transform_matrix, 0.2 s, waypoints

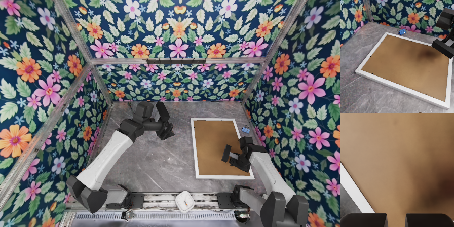R 148 -364 64, 7 1 -100, 89 -45 6, 0. L 275 53 293, 30 -82 -49, -93 -36 2, 58. Camera -103 47 903, 63 1 -78, 0 -100 -1
right matrix: 0.451 0.890 0.071 0.148 0.891 -0.453 0.011 -0.364 0.042 0.059 -0.997 0.064; gripper: 0.000
left matrix: 0.189 -0.934 0.304 0.275 -0.452 -0.358 -0.817 0.053 0.872 0.017 -0.490 0.293; gripper: 0.058

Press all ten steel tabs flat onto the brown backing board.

right matrix: 0.080 0.991 0.107 0.137 0.997 -0.079 -0.012 -0.354 -0.004 0.108 -0.994 0.060
left matrix: 0.190 -0.933 0.305 0.275 -0.452 -0.359 -0.817 0.053 0.871 0.017 -0.490 0.293
